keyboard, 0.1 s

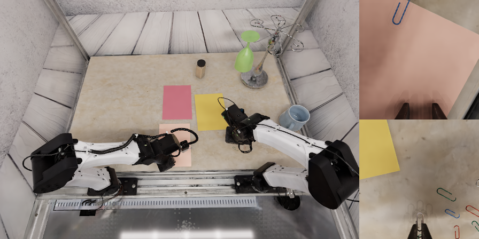R 230 787 318, 8 97 24, 99 -4 -16, 7. L -60 810 230, 28 95 15, 43 2 -90, 22. Camera 825, -2 88 47, 100 2 0

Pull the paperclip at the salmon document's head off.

R> d2 f3 s1 x4
